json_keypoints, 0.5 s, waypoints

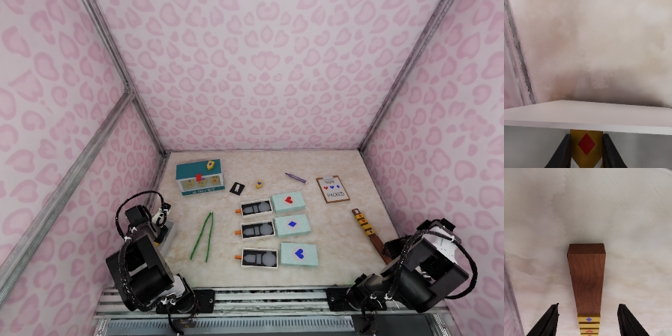R 153 -473 59, 20 5 -98, -26 97 0, 52. L 263 471 27, 45 19 -87, -28 -90 -34, 27. Camera -112 66 893, 64 0 -77, -1 -100 0
{"right": {"points": [128.9, -479.3, 176.5, 162.1, -507.9, 59.1, 143.5, -438.2, 59.0]}, "left": {"points": [209.5, 448.0, 132.1, 256.4, 449.8, 19.1, 269.6, 492.2, 35.2]}}

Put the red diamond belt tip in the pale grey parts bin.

{"right": {"points": [129.0, -479.4, 176.7, 162.0, -507.7, 59.3, 143.7, -438.8, 59.2]}, "left": {"points": [212.4, 448.7, 132.4, 263.3, 465.1, 24.5, 268.9, 482.9, 31.7]}}
